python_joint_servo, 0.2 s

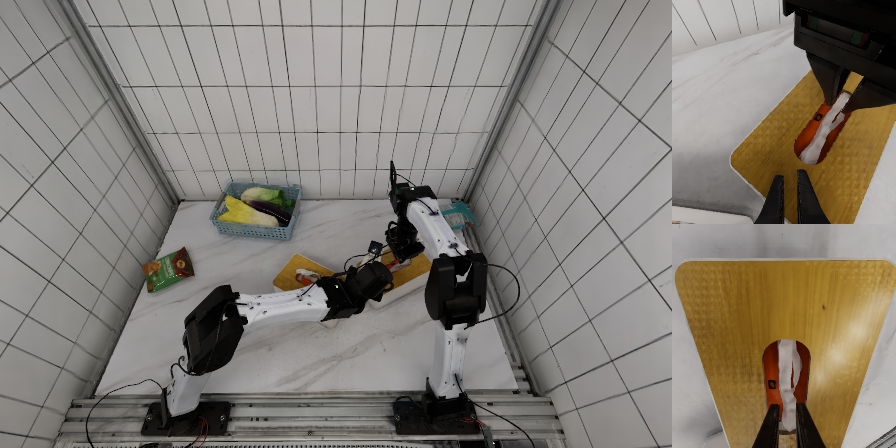R joints 8 117 109 -82 1 71, 385 -251 128, -2 -1 -100, -89 -46 2, 14. L joints -64 121 94 -14 -32 -25, 330 -165 142, 76 -35 -55, -42 -91 0, 5. Camera -131 -63 885, 65 0 -76, 0 -100 0
right.servo_j([0.132, 2.050, 1.906, -1.438, 0.010, 1.240])
right.gripper.move(0.014)
left.servo_j([-1.119, 2.114, 1.635, -0.251, -0.558, -0.432])
left.gripper.move(0.005)

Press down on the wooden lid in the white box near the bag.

right.gripper.move(0.013)
left.servo_j([-1.119, 2.131, 1.638, -0.253, -0.570, -0.437])
left.gripper.move(0.004)
